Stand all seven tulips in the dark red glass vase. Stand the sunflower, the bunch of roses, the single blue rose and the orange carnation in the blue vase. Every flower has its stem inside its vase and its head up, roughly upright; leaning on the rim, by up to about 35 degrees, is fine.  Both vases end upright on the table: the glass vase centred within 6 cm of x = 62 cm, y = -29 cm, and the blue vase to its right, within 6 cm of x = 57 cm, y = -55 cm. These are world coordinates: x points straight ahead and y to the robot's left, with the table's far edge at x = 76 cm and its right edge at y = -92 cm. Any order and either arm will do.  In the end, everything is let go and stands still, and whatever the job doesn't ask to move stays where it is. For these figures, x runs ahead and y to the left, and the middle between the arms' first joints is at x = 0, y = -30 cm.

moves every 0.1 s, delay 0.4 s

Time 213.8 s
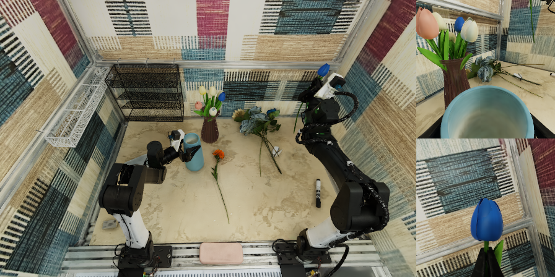C551 R600605411521465591596526488004 L485673388582501558558498418077

R416486511503471502497
R414485510504470502497
R417483507505471502497
R421483505506471502497
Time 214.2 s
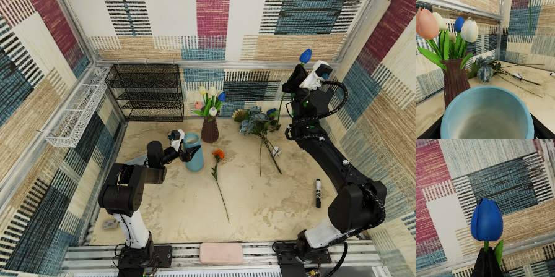C551 R578592411504457590595529509004 L485673388582501558558498418077

R430487504506473503497
R436491504505474503497
R445496503505477504497
R451498502505478505497
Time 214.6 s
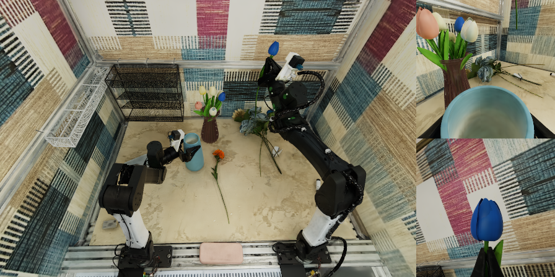C551 R551589417479454586588529537004 L485673388582501558558498418077

R460499500506481505497
R467498498507483506497
R474495496507486506497
R479492493507488505497
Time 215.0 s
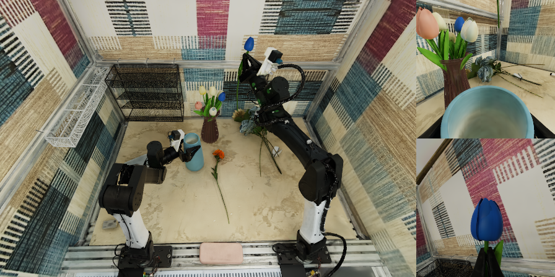C551 R532589422460451577576529558004 L485673388582501558558498418077

R484489491506490505497
R488488489506492504497
R492488489505494504497
R495489490504496503497
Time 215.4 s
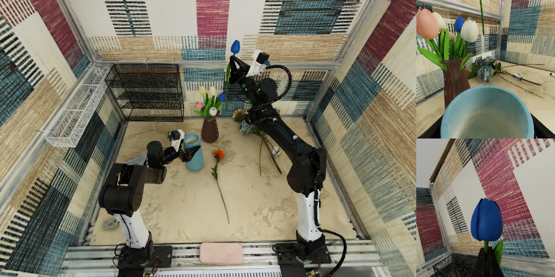C551 R522594426451448570566530569004 L485673388582501558558498418077

R496491491503497502497
R497491491503498502497
R497491491503498502497
R497491491503498502497
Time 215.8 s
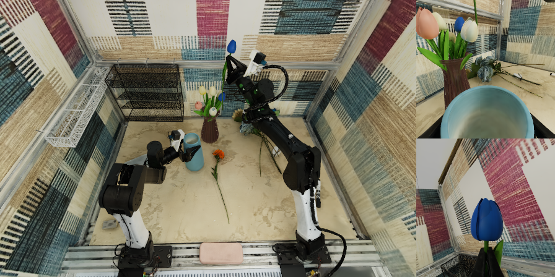C551 R519593426449445565561530573004 L485673388582501558558498418077

R498492492502498502497
R499494495
R501496497
R501497498
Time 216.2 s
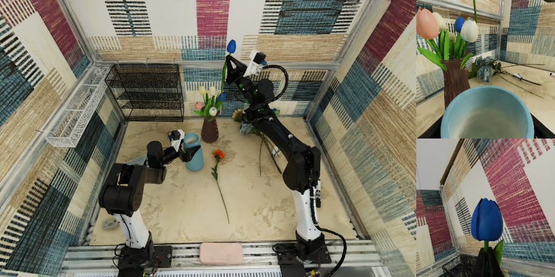C551 R519593425448444564560529574004 L485673388582501558558498418077

R501497498
R501498499
R501498499
R501498499
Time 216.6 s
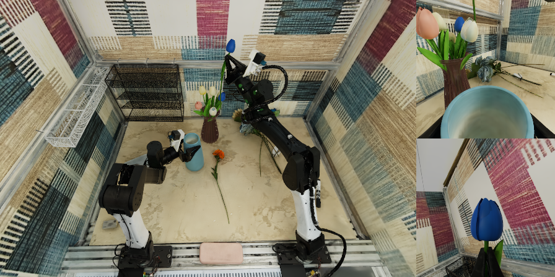C551 R518592424448442563559529575004 L485673388582501558558498418077

R501498499
R501498499
R501498499
R501498499
R501498499
R501498499
R501498499
R499499500
R497500502501500500497
R492502505502500501497
R487505509503500502497
R482518515504500502497
R478535522502499502497
R482549524501499503497
R487550521502498504497
R496548512504496506497
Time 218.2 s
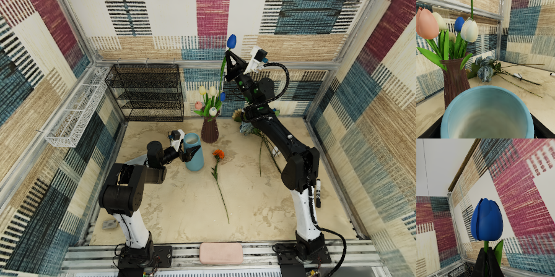C551 R517586422449437559557526578004 L485673388582501558558498418077

R502547506506494508497
R506553502506490507497
R507560501506488507497
R507566499507486504497
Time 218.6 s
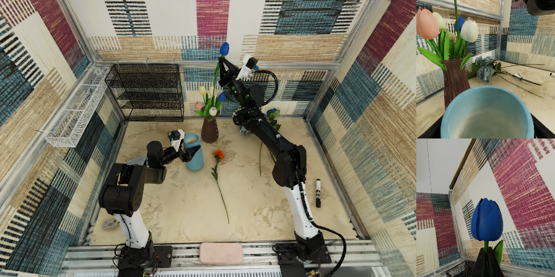C551 R512596427449434556555526580004 L485673388582501558558498418077

R507567496509485503497
R502567492510485501497
R498566490511485499497
R494562491510488499497
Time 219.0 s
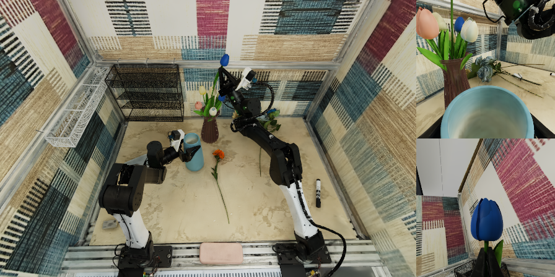C551 R513607426450427547545524586004 L485673388582501558558498418077

R494555493509490499497
R494550498506493499497
R494548503503496498498
R494547509499498498498
